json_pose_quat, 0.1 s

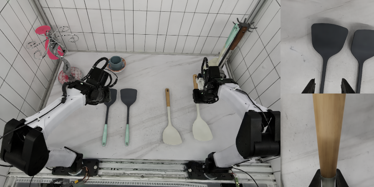R 331 -273 92, 30 7 -95, 6 -100 -5, 17. L 303 206 132, 45 -3 -89, 16 -98 11, 35. Camera -126 30 850, 54 -1 -84, 2 -100 2
{"right": {"position": [0.331, -0.273, 0.092], "rotation": [0.030, -0.988, -0.025, -0.152], "gripper": 0.017}, "left": {"position": [0.303, 0.206, 0.132], "rotation": [0.035, 0.969, 0.090, 0.227], "gripper": 0.035}}

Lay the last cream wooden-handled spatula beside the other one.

{"right": {"position": [0.314, -0.262, 0.058], "rotation": [0.008, -0.999, -0.003, -0.047], "gripper": 0.000}, "left": {"rotation": [0.036, 0.969, 0.091, 0.228], "gripper": 0.036}}
